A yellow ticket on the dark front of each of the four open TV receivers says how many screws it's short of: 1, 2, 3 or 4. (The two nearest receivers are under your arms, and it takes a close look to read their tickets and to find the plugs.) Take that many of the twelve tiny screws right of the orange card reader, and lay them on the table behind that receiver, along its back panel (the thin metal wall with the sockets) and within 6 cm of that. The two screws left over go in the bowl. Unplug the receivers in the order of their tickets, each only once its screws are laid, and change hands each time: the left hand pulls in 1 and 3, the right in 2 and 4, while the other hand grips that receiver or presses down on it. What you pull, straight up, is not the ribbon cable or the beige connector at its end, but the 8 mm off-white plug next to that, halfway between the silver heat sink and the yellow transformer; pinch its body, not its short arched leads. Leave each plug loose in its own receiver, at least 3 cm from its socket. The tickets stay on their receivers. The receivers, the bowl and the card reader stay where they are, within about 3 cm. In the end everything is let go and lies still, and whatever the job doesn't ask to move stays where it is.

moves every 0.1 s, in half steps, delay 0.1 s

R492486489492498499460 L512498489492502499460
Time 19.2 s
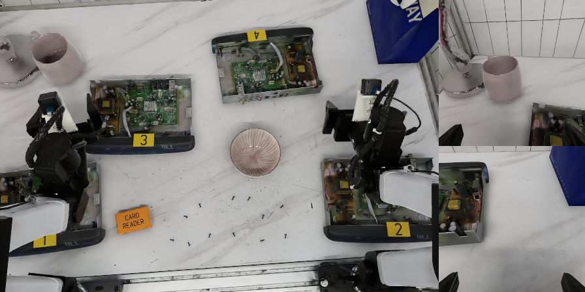C571 R574694341496551586600501504091 L418677334474521594596507526091

R483474478486498498460 L523496478483504498460
R467444455472494496460 L547494453465506496460
R450420440461492494466 L565498434448508494466
R437430409443492490475 L580514413430510493475
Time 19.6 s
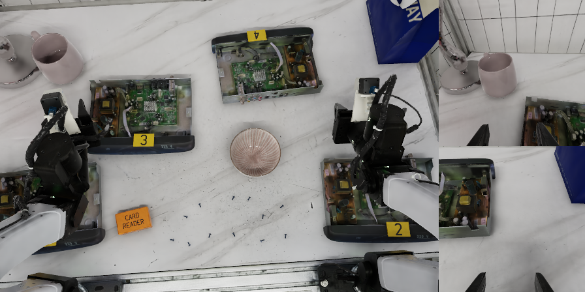C571 R568685337493557582600500508027 L425672330479529593598507520027

R434460377424494489492 L580538396414508495491
R431514344409496485500 L581568375400506497500
R437540325403498480500 L578582360396506500500
R439554318406500478500 L573578351397504502500
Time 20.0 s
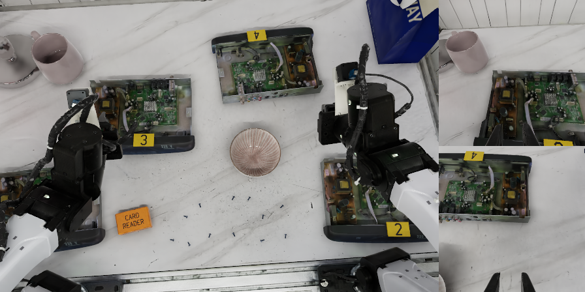C571 R551675323488578561598501519019 L444672318492560580600506505019

R443550323412502479500 L565572349401502504500
R446548333419504478500 L566564351402504503500
R447538342424504479500 L567554353406504501500
R454526365437506482500 L566542361412504499500
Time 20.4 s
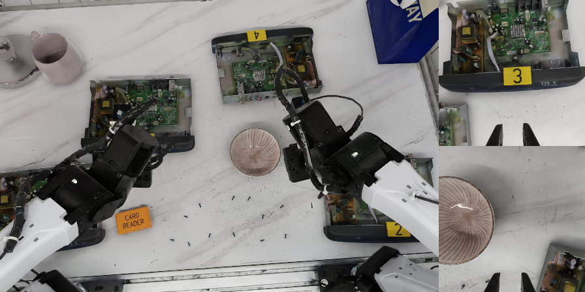C571 R538682299493597525596500527019 L459680301497588547600506495019

R461516384448508487500 L565534367416504498500
R477508415460508490500 L553526383427502499500
R486502438470508493500 L542518399437502499500
R497498460481508494500 L521508422454500502500
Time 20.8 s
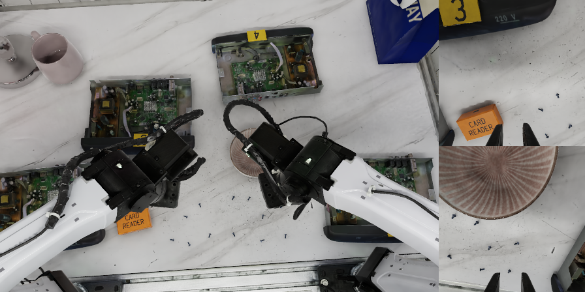C571 R530685286497600505596501527019 L471685286501599515599500489019

R501496472486506495500 L511502442467498502500
R504494479489504496500 L501498457475498504500
R506494485492504496500 L499498468481498504500
R506494488494502495500 L494498475486498505500
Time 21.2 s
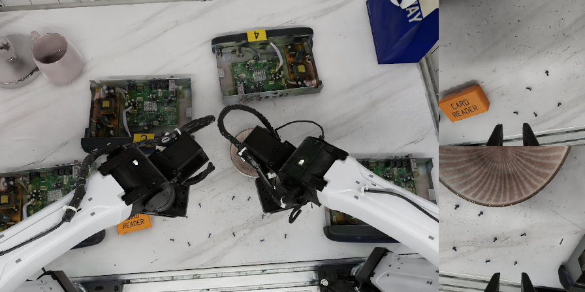C571 R530685283498600501597502525019 L474685281503600504599498489019

R507494490494502495500 L492498479489498506500
R507494490494502495500 L491496482492498506500
R506494491496502495500 L490496483492498506500
R505498494 L490496483492500506500
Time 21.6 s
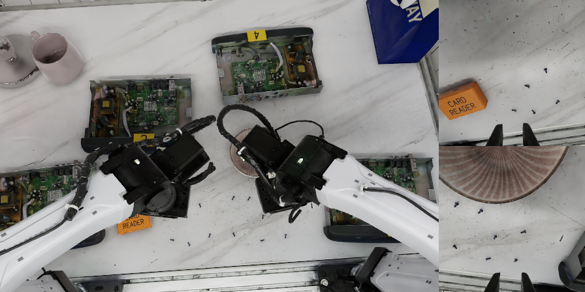C571 R530685283499600499597501524019 L474685281503600503599497489019

R504498495 L489498486492500506500
L493498490495500504500
L495500494
hold
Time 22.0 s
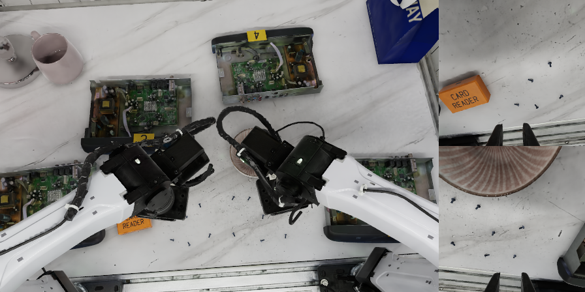C571 R530685282500600498597500524019 L473685279501600500599499490019

hold
hold
hold
R505492484500502500500
R512482466500506500500
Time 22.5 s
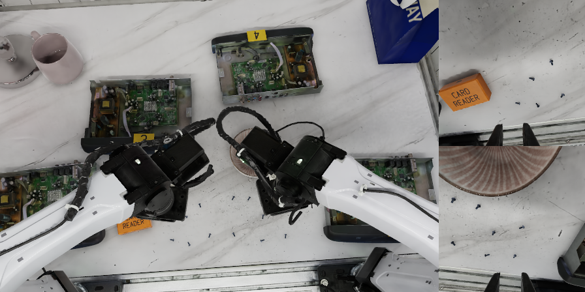C571 R530685282500600498597500524019 L473685279500600499599500490019

R519484451500510500500
R525488446501516502500
R532528449499520498500
R531564452498522497500
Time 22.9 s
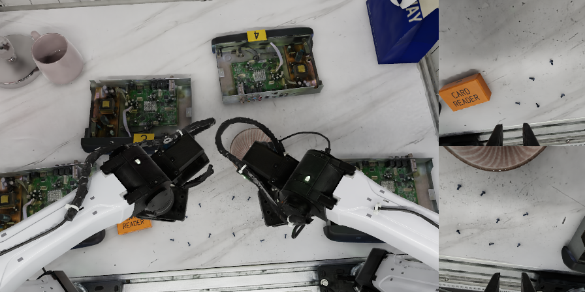C571 R532682274498600500598502520019 L473685279500600499599500490019

R524590462498522497500
R511596474502520503500
R497574490506516508500
R490556497507514510500
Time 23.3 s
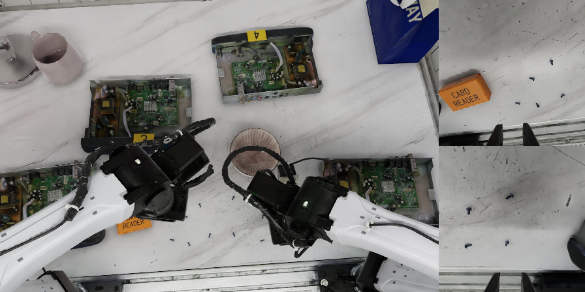C571 R537696267504600496599496512019 L473685279500600499599500490019

R487534502507510510500
R491526502505508506500
R498518501502504503500
R501514502
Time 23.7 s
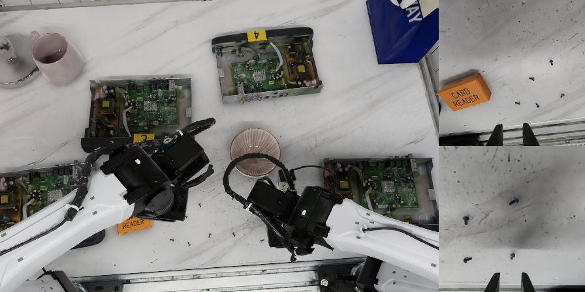C571 R535700268500600499600500508019 L473685279501600500599499490019

R504512499
R506512498
R509512498
R508510497
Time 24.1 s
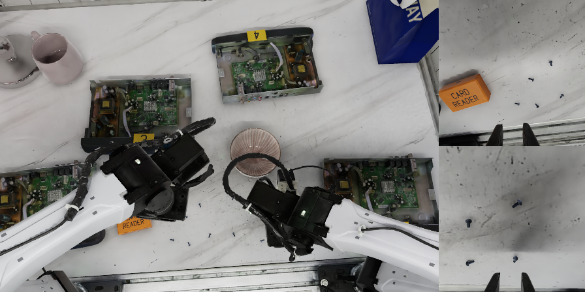C571 R535701268499600499600501508019 L473685279501600500599499490019

R504506499
hold
hold
hold
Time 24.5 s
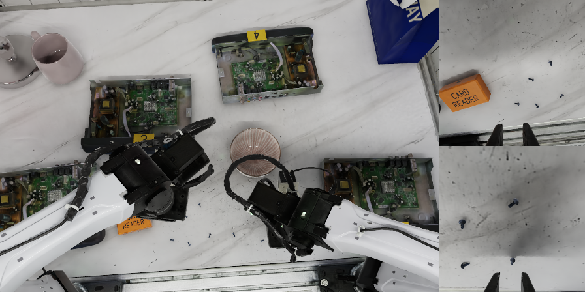C571 R535701268499600499600501508019 L473685279501600500599499490019

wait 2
R501504502
R501510502
R501512502
R501516502
R500516503
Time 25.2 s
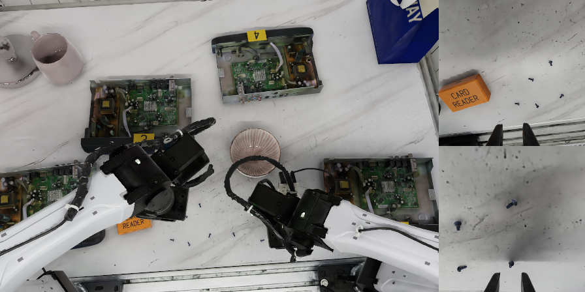C571 R536703267500600499600500508019 L473685279501600500599499490019

R498514504
R498514504
R498516504
R498518504
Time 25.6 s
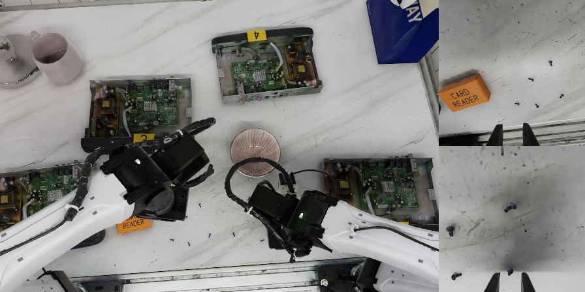C571 R536705267500600499600500508019 L473685279501600500599499490019

R498518504
R496516505
R496514505
R500500500
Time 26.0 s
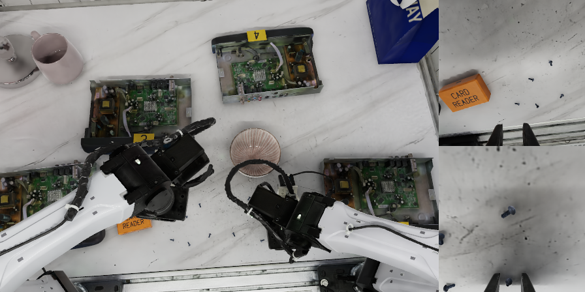C571 R536707267500600499600500508019 L473685279501600500599499490018

R500500500
R500498500
R500496500
R498494501
R498494501
R498494501501500502482
R498494501501500502482
R498494501501500502495
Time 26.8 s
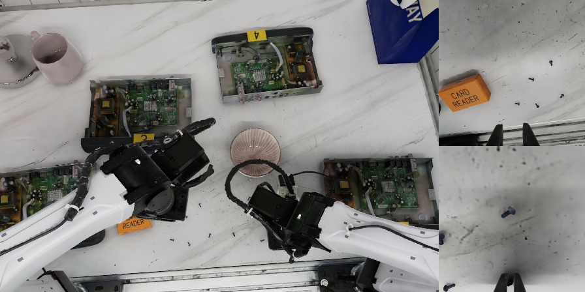C571 R536707267500600499600500508004 L473685279501600500599499490018

R498494501
R498496501
R498496501
hold
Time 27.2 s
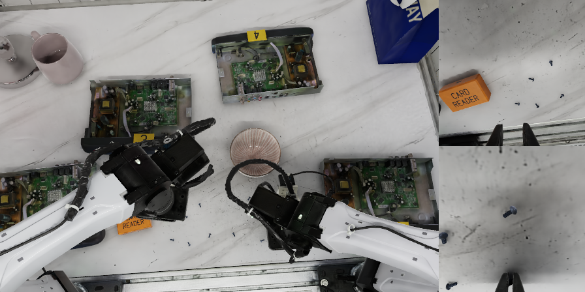C571 R536707267500600499600501508004 L473685279501600500599499490018

hold
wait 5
R498490501 L501494494500510500500
R497482502 L502490486500520500500
R497454502 L503482470500540500500
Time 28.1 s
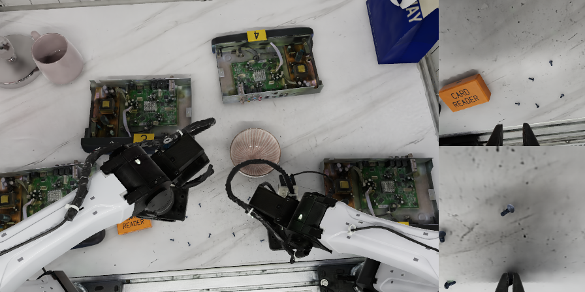C571 R536706267500600499600500508004 L473685278501600500599499487018

R498432501 L503478458498558501500
R502402516 L499486458500574503500
R508386527496498495497 L495496464498584504500
R513402565494496492497 L493516470499590506500
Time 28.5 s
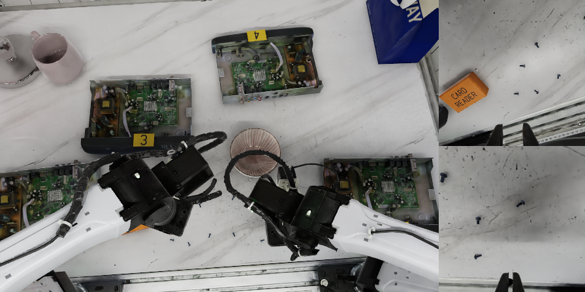C571 R533691271495600502600505506004 L475682273502600500591498458018

R518426594494492489497 L494528475498594504500
R520470620490488487497 L499546478500598503500
R512496633492484489497 L506556485502598499500
R502508640492480493497 L513568488502594496500
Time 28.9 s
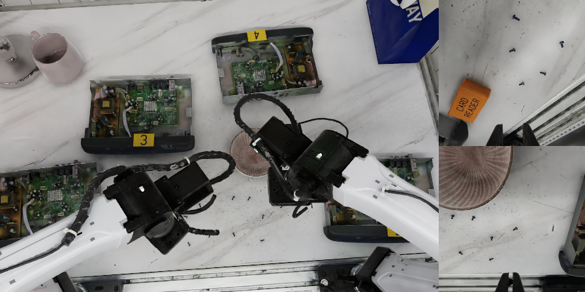C571 R534681291498600500600502502004 L472689268498600497563499422018

R495508644496480498497 L516574491504590495500
R491506639497480500497 L518564497504580495500
R492508633497482500497 L520552503504570495500
R493512625496484498497 L522532509504552492500
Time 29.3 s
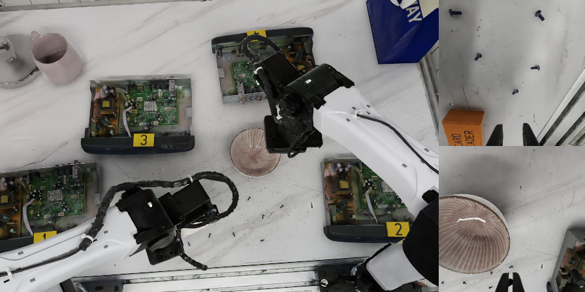C571 R533681315499600500600501506004 L472699265497600497528498404018

R497516620496486498497 L518524507504538495500
R499530606496488498497 L514516505502526496500
R501542592493488498497 L511512502502518499500
R501568569493490498497 L508510501500512500500
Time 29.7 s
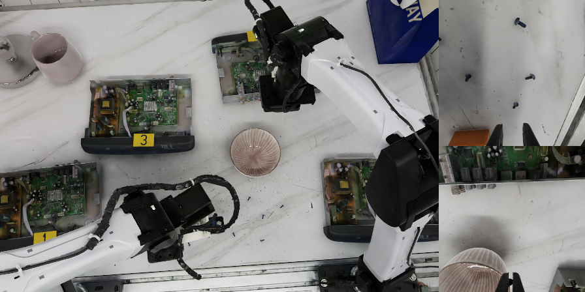C571 R532683335499600502600501509004 L474701266499600499514499401018

R501590554493490498497 L506508501500508500500
R501602532493492498497 L503508500
R498604524498492501497 L503508500
R496590515500494503497 L502506499
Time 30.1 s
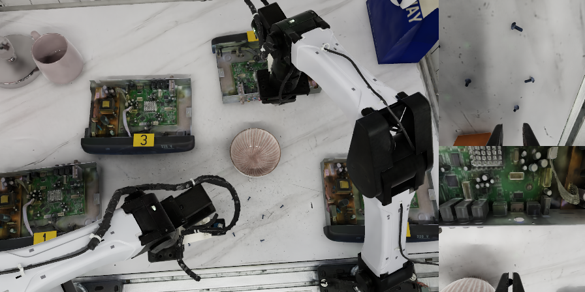C571 R532694340501600498599500512004 L474702266500600499511499401018

R497576510 L502504499
R497562512
R497554510
R499546506
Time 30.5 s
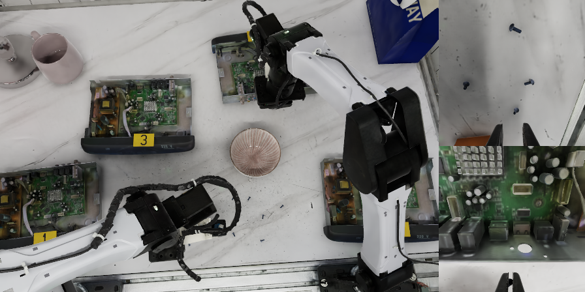C571 R532701341500600500599500513004 L475702266500600499510499401018

R501542502
R503538500
R503536498
R505536496494498499497
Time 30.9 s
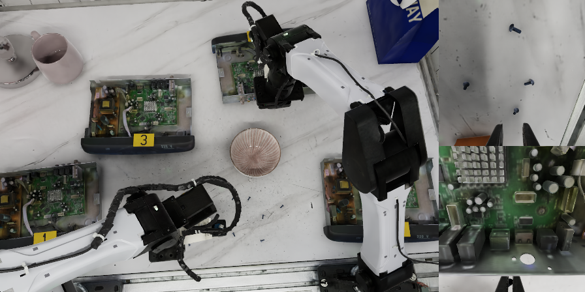C571 R531702342500600500599500513004 L475702266500600499510499401018

R505536496494498499497
R505530496494498499497
R502518499
hold
